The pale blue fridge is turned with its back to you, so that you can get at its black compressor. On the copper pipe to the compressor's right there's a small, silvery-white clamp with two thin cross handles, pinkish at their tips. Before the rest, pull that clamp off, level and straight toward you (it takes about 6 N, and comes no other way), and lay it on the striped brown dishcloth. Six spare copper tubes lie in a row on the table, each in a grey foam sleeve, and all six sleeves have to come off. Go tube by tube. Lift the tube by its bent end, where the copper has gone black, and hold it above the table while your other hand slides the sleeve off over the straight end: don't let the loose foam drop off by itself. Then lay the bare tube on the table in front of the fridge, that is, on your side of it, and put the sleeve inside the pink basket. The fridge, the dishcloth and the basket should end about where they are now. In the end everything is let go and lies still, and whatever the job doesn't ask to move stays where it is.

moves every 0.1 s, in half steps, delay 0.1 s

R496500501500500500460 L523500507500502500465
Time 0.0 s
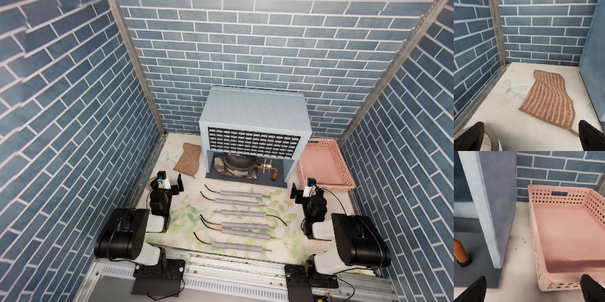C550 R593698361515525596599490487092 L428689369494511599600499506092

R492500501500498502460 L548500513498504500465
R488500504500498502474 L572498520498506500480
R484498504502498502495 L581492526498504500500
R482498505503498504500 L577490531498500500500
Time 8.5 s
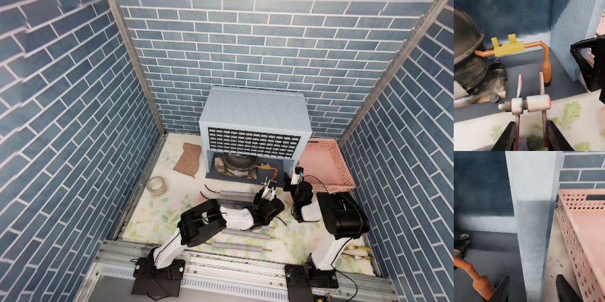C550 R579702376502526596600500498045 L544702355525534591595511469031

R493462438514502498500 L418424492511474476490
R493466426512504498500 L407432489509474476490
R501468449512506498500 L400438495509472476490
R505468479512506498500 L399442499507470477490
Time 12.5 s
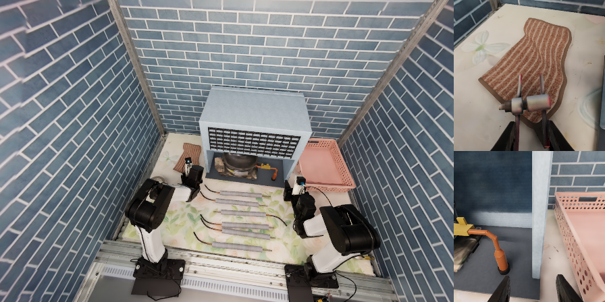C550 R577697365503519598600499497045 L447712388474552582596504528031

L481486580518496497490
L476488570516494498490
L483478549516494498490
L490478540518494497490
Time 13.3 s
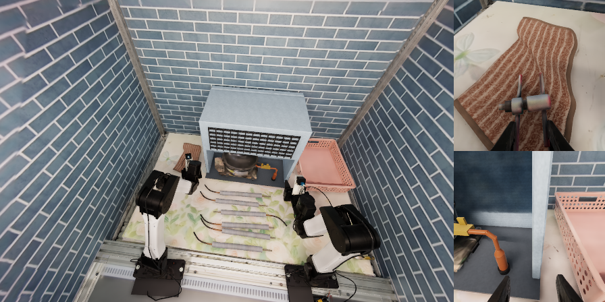C550 R577697365503519598600499497045 L445718399476552582596503526031

L488476530518492499490
L486480528516492498490
L484482527516490498490
L485482522514490498490
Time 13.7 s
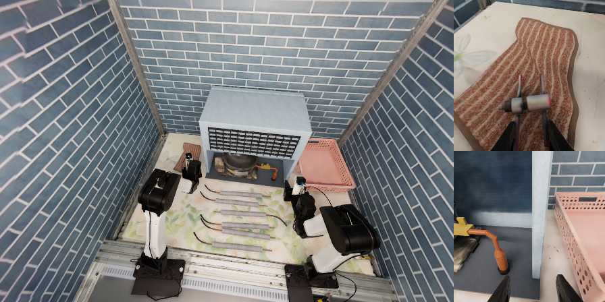C550 R577697365503520598600499497045 L445720402476551583596503526031

L486480516512490500490
L488480512512492500490
L487480510512492500490
L487480510512492500490
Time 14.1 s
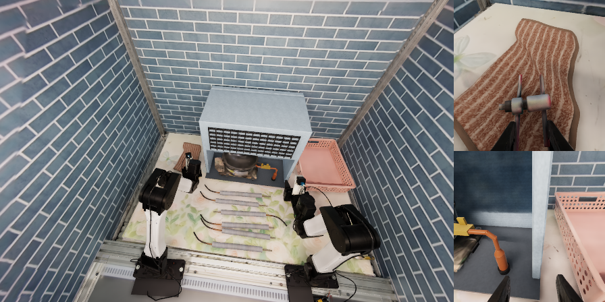C550 R577697365503520598600499497045 L444720403476550583596502526031

L487478510512490498490
L487480508510492499490
L489480506510492499490
L491484505508494499490
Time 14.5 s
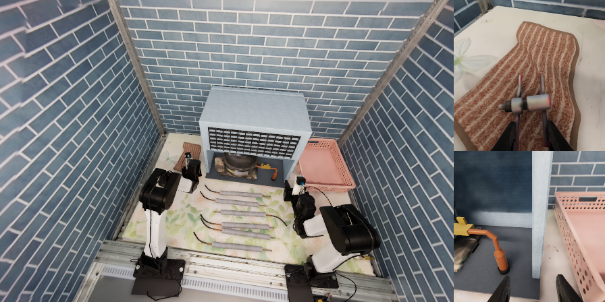C550 R577697365503520598600499497045 L443719404475548584596502528031

L494488503506494499490
L498494500
hold
hold
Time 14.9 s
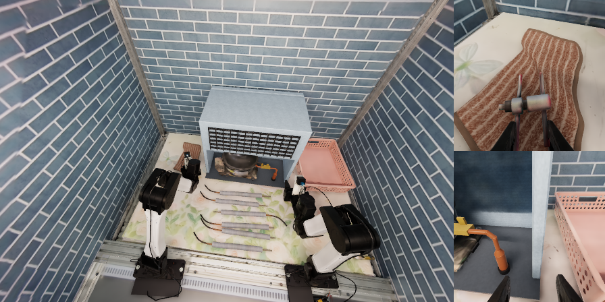C550 R577697365503520598600499497045 L442718404472546585595501531031

hold
hold
hold
hold
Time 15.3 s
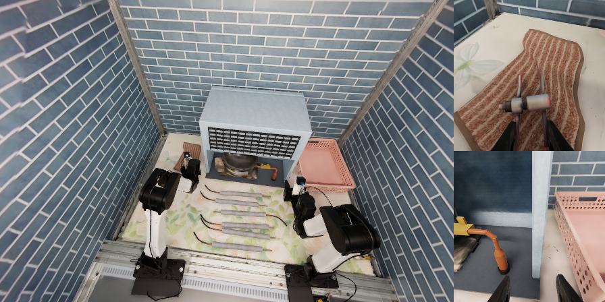C550 R577697365503520598600499497045 L442717404472546585595500531031

hold
R496500499496496499507 L502500500498502500517
R492502497493492495507 L502500500498502500517
R485500492489484492500 L504476489498502500512
R478492491488478488500 L507454479
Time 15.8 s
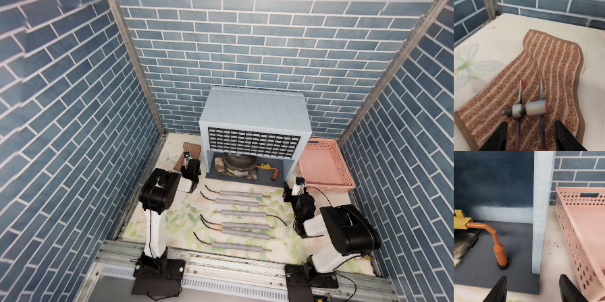C550 R577699365502524597600498498051 L442717404472545585595500531046

R474490490486474486500 L507442469491516509500
R474496490484474484500 L506442461486530516500
R475502492482474485500 L511464450477542524500
R477500493482474485500 L512488444470548529500
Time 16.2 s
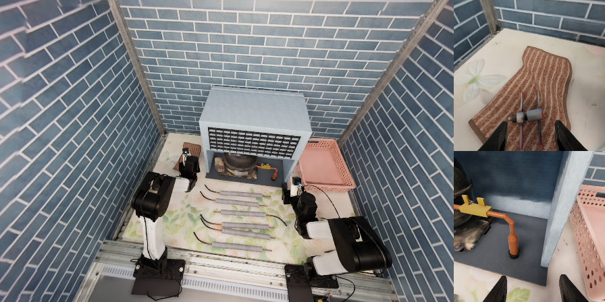C550 R572699362491532594599491512051 L444704402478543588597503523046

R477498493482474485500 L507504438467552533500
R477496493482474485500 L507506436467552533500
R475496492482474485500 L508506434467554533500
R474496490482474485500 L512508431468556531500
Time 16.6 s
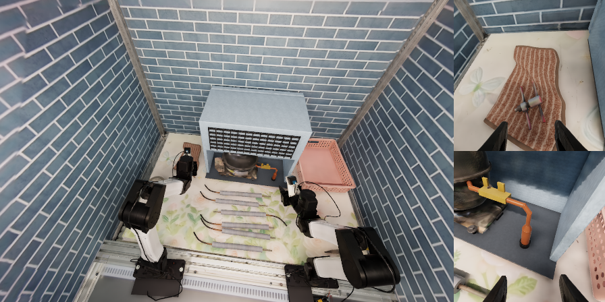C550 R569700360484541590596486524051 L444701396489549587599516504046

R474494488481474483500 L512512428466556531500
R474492488481472483500 L513518423466556531500
R472490488482472485500 L517522423466556531500
R470490486482470485500 L521524420466556531500
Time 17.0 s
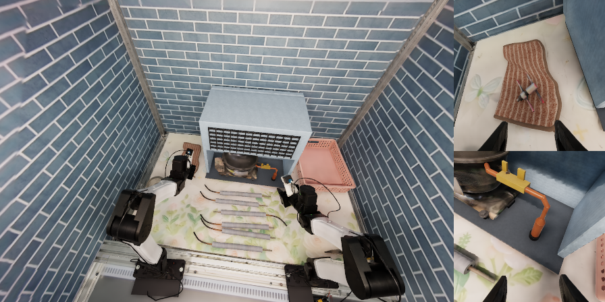C550 R566701359477553582590480538051 L445697388502557582593530477046

R469488482480470485500 L527526421466556531500
R467486481480468485500 L529526421466556531500
R467484481482468485500 L533526424466556529482
R467484479479468483500 L540520429468556529482
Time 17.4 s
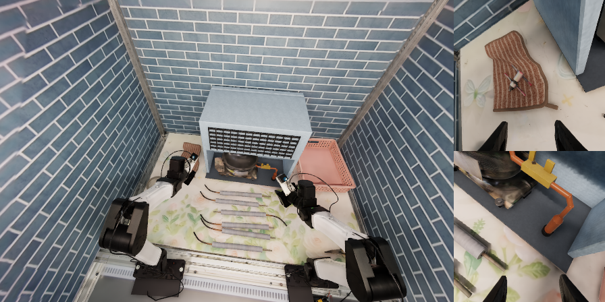C550 R562701357472564572582478552051 L448698379511567573580538453038

R466486477479468483500 L550512440470558527489
R466486475477468483500 L556506443472558526500
R468492474475468483500 L561508445472558526500
R470498472473468484500 L558516443472556526500
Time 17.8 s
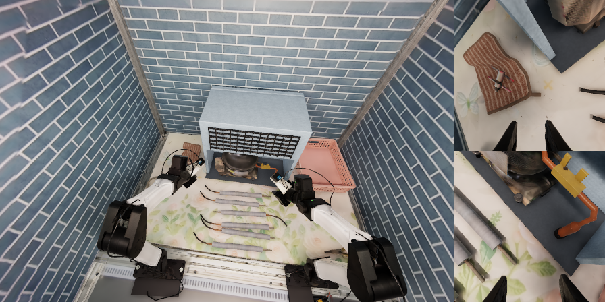C550 R557699355468573561571476566051 L454697375518576563561542433028

R471500470473468482500 L556526443470556527500
R471496468473468482500 L552536444466556527500
R469494470473468484500 L552544444464554528500
R471494470473468484500 L550546444464554528500
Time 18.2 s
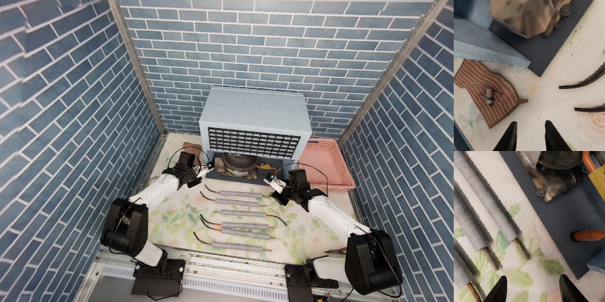C550 R552699352467582547558478579051 L462697371521583552537542417028

R473498470473468482500 L548548444464554530500
R473498470473468482500 L547548447464554530500
R476498471473470482500 L543552447464554530500
R478498473473472480500 L537554448466554529500
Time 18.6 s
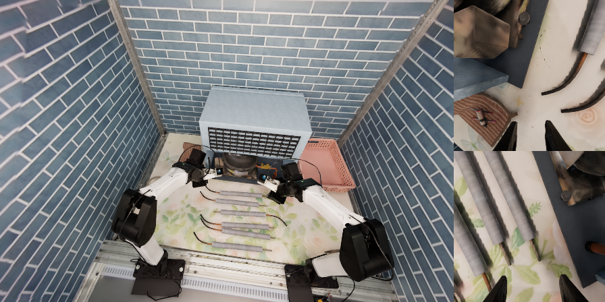C550 R548699350468589533545483588051 L470700369520590540514537408028

R480498473473472480500 L529558449466552529500
R480500473473472480500 L523560452466550529500
R490500475478480485500 L512550456471538522500
R495500477480482487500 L504548457473536522500
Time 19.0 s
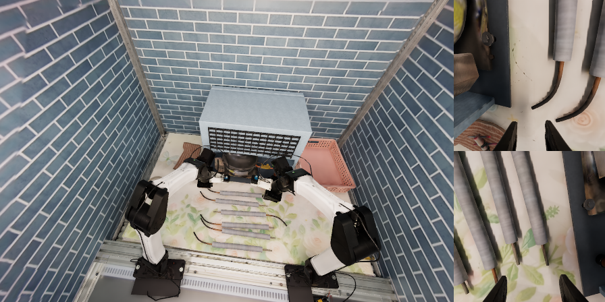C550 R542700348473595518529490595051 L476707367516595525486528405028

R497498478482484487500 L498544458473532520500
R491496483484484488500 L501542464475532520500
R492496485484486490500 L501540464474528518500
R496498484486488490500 L496538460476526516500
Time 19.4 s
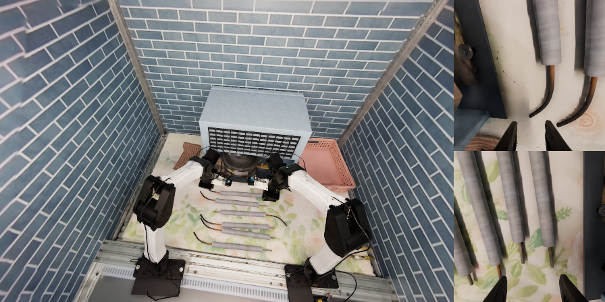C550 R541700347477597510521495598051 L477710366511597519473522406028

R498496486487490492500 L494536460476524516500
R496496486487490492500 L494536460476522514500
R494496489487490492500 L494536462476522514500
R496494488489492494500 L494532460477518511500
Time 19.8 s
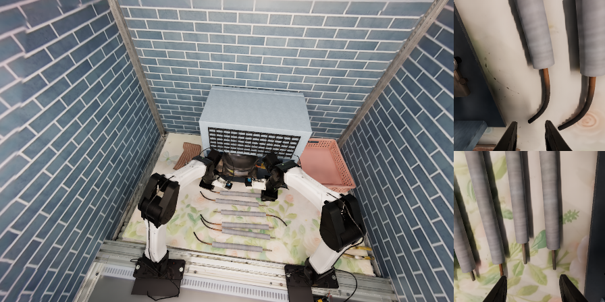C550 R539701347480598505516498599051 L477713366508598516465518408028

R500494488491496495500 L494524462479514509500
R504492487493498497500 L494520462481510507500
R504492489494498499500 L495518464481508507500
R503492492 L494520462481506505500
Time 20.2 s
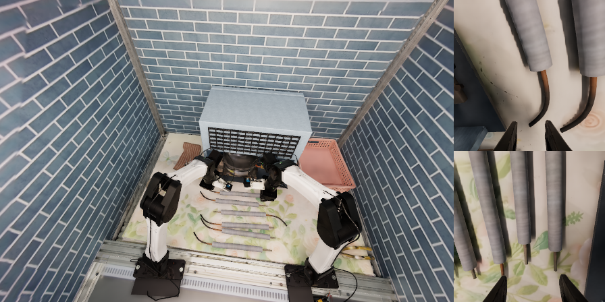C550 R539701346482598503514500599051 L477714366507599515461516409028

R503492492 L494520462481506505500
R503492493 L495516464482506505500
R501496494 L498512472486504502500
R501498496 L499506480492502501500
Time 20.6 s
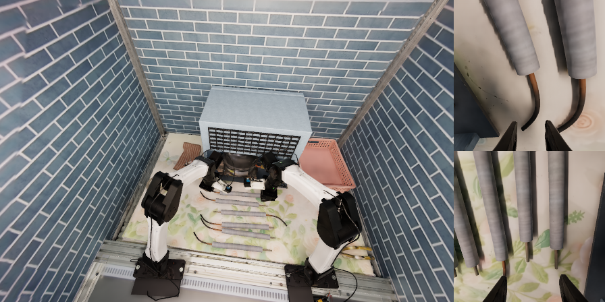C550 R539700346483598501513501599051 L476716363504600508459510409028

L501502490
L499502496
L500500498
hold
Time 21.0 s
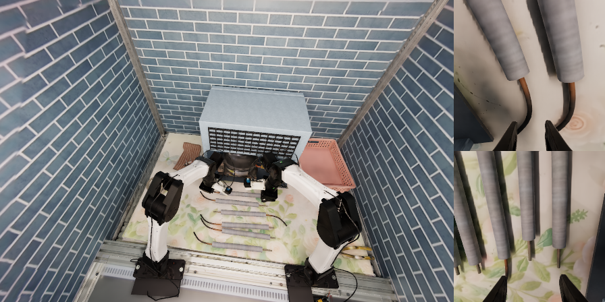C550 R540700345483599500513502599051 L476716362504600507458508409028

hold
hold
hold
hold
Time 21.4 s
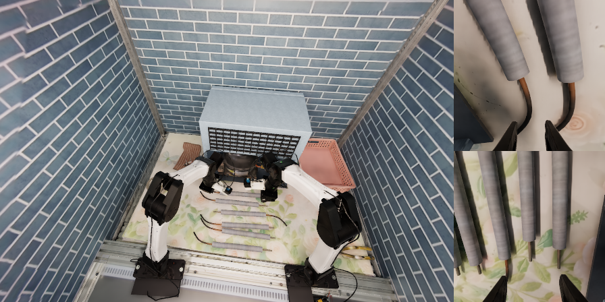C550 R539700345482598500513502599051 L476716361505600507458508409028

L495514507500502500500
L490526516
R498500502 L490536516
R499500504 L494542511
R499500504 L491536509
R499502504 L494530511
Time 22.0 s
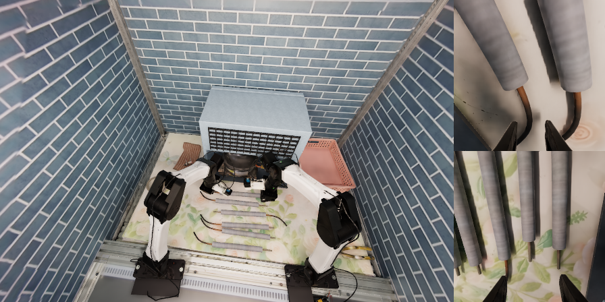C550 R539700345482598500513502599051 L477720362504600506457507410028

L494524511
R499500504 L494524511
R499500504 L493524509
R499500504 L493522509
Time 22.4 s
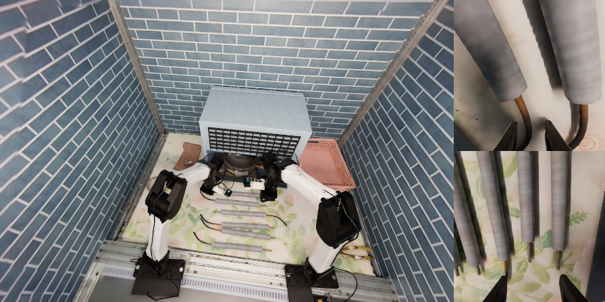C550 R539700346482598500513502599051 L477723362504600506456507410028

R499500504 L493522507
L491520507
R499500504 L491518505500498500473
L491518505500498500473
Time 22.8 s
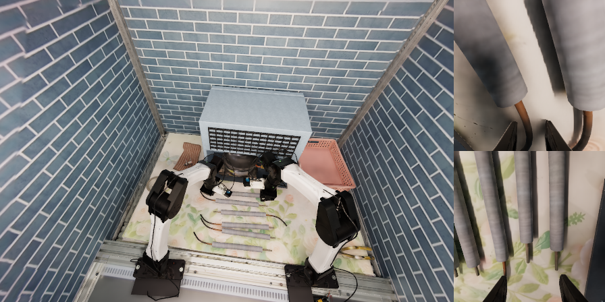C550 R539700346482598500513502599051 L477724362504600506456507410019

R500500502 L491518505500498500490
R500500502 L491516505
R501500504 L491516505
L491516505
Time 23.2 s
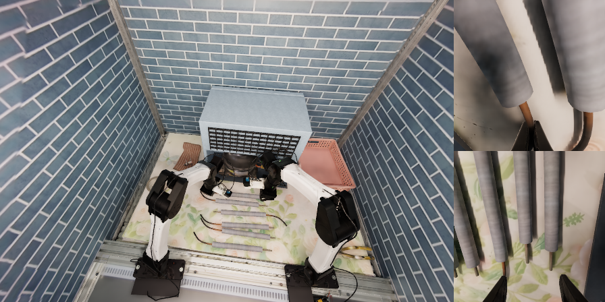C550 R539700347482598500513502599051 L477724362505600506456508410006

R500502502 L491510505
R500502502 L491504505
L492486503
L492468503
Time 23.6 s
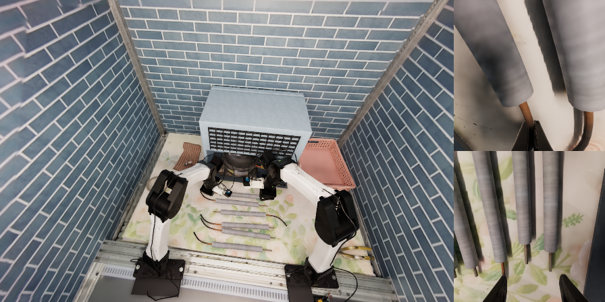C550 R538701347482598500513502599051 L477724362505600506457508410006

R500500502 L501446496500502500496
L509428491500504498496
L515416490503506495496
L517416491505506493496
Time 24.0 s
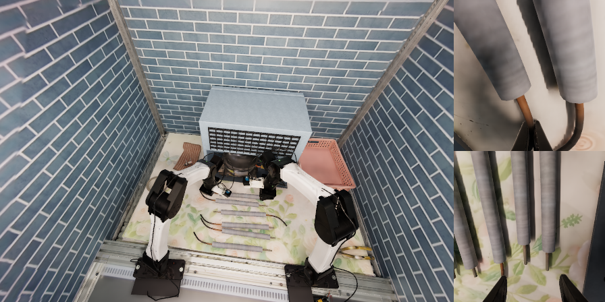C550 R538700347482598501513502599051 L476722361503600503456504410006

L523418491507506491496
R500500500 L529424490507506491496
L531430489507506491496
L529434490507506491496
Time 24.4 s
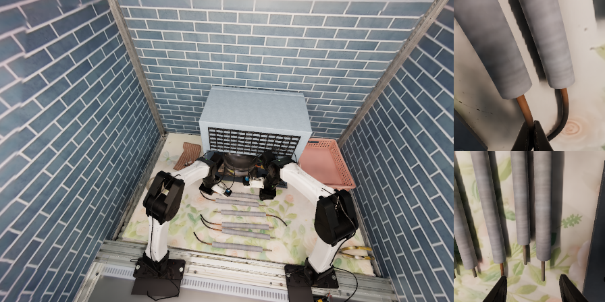C550 R538701348482598501513502599051 L477717359504600502455504411006

L527436492507504491496
L525436494509504491496
R500500500 L526436496509504491496
L526436496509504491496
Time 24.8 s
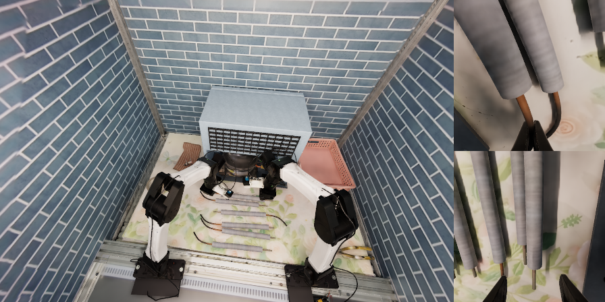C550 R538701348482598500513502599051 L478716357504600502453504412006

L524440498509502491496
L520444501509502491496
L519446503509502491496
L517448504509500491496
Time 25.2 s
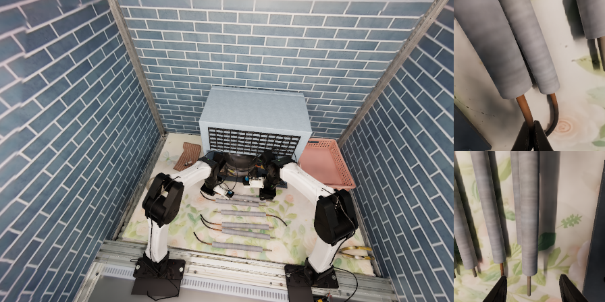C550 R538700348482598500513502599051 L479715356505600502452504412006

L517448504509500491496
L517448504509500491496
L515454506509500493496
L511470504505500495496
L504492499
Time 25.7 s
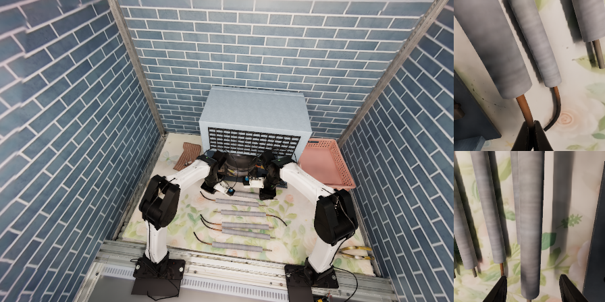C550 R538701348482598500513502599051 L482707357509599507452510413006

L499508496
L497510496
L498508498
L498508500
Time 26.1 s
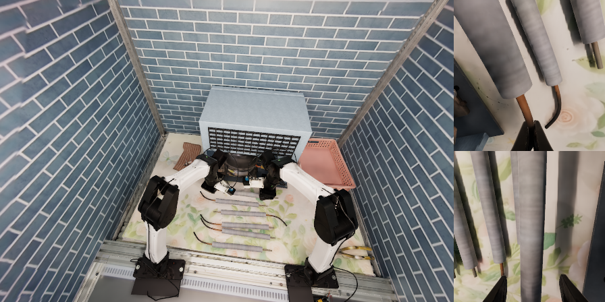C550 R538701348482598500513502599051 L482707357509599506452510413006

L498508498
L498508498
L498508500
L498508500
L498508500
L500508498
L500508500
L500508500
L498508498
L498506498
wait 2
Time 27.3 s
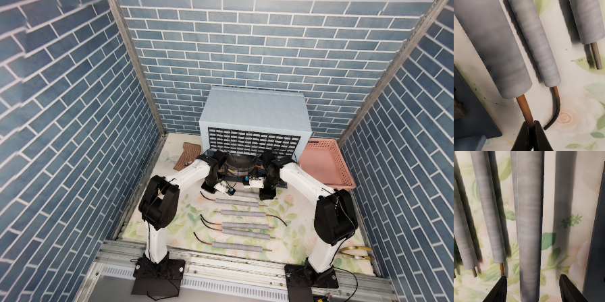C550 R538701348482598500513502599051 L481708357509599505452509413006

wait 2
R494526499500502498500
R485552496500504498500
R485556496
R489552494
R494530499502504498462
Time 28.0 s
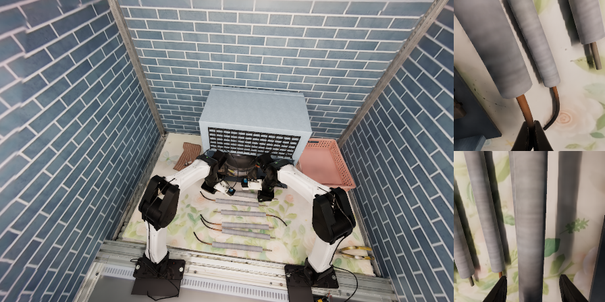C550 R536707347483598499514503599051 L481708357508600505452509413006

R498514502504504497462
R500512498502502498478
R502510498502502498493
R503510495502502498494
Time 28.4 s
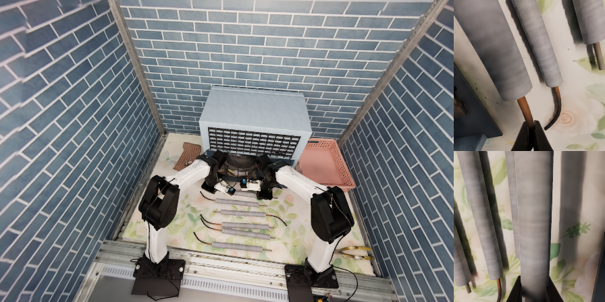C550 R536707348482598500514502599020 L481708357509599506453509412006

R503510495502502498494
R529508494500502498504 L476498504
R555502490 L453496509
R579498484 L429494513
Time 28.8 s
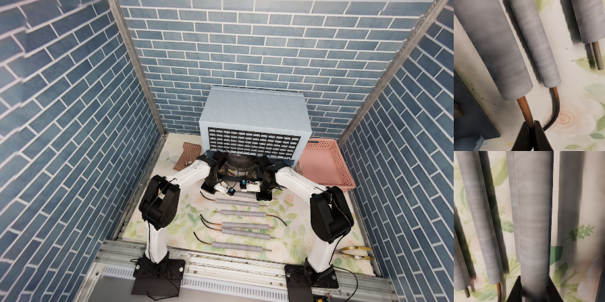C550 R537710346482598499515504599020 L480710356507600504452507412006

R597486488 L412488519
R598478492506496499500 L410476521507502495496
R568476494508494501500 L436470518509504495496
R568478492506492501500 L438472515508506497496
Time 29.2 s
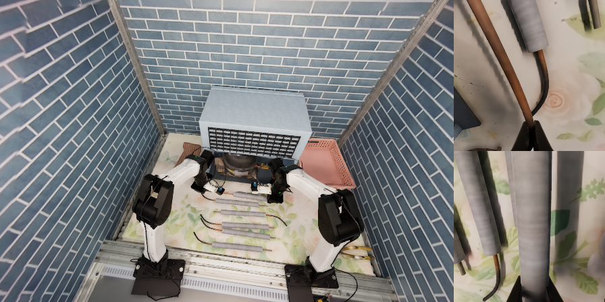C550 R552710345484599499518504598020 L465711359507600503454506411006

R573482487504492501500 L433478514506506497496
R588484483504494501500 L417480516506506497496
R567484486504494501500 L433478512506506497496
R565482486504490501500 L437476511508506497496
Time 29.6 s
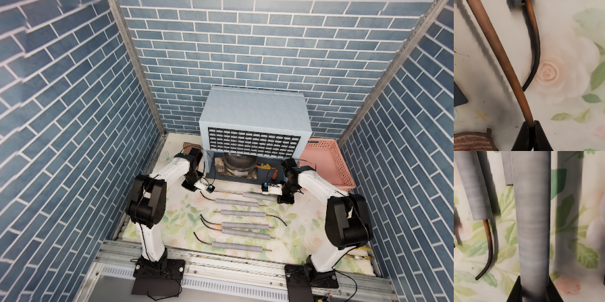C550 R564710344484599500520503598020 L453711361507600503455506411006

R567482486505488503500 L441476511507508495496
R582484480502490502500 L431478510505506495496
R566484482503492504500 L441478511506506497496
R534484485503490504500 L468478505506506497496
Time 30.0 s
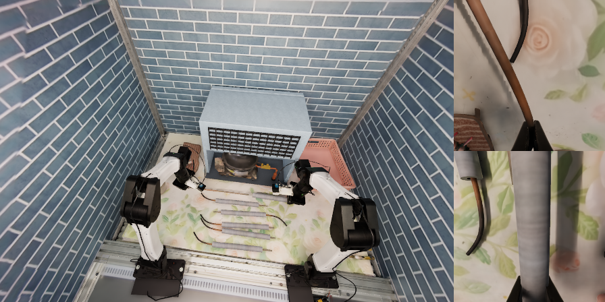C550 R574710343484599501520502598020 L445711363508600503454507411005

R510486484503488504500 L494478499506506497496
R500486484501490504500 L502478498506506497496
R496484486501492504500 L502478498504502497496
R496456488501494504500 L502500500
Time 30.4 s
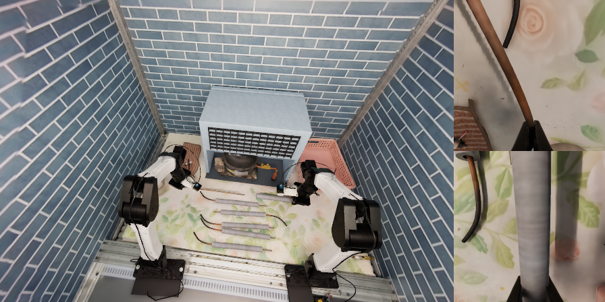C550 R577710342484599501517501599020 L442711363508600503453507412005

R496430488501494504500 L502524500
R522418485503502504500 L525524506510500497496
R549420479505508503500 L549512519516500498496
R558440469501510504500 L559498530520500497496
